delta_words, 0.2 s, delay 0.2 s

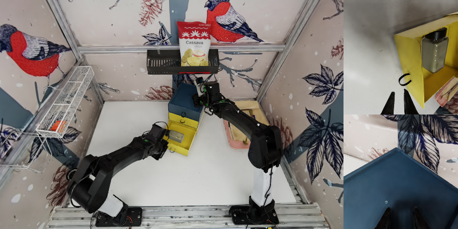R 132 649 677, -34 50 79, 92 1 39, 33. L -45 795 425, 30 87 40, 52 -50 69, 11. Camera 884, 0 77 64, 100 0 0

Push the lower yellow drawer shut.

R right 3 down 27 near 12 tipnear 5 tipright 3 open 1 L left 2 down 1 away 3 tipaway 9 cw 2 tipright 4 close 8
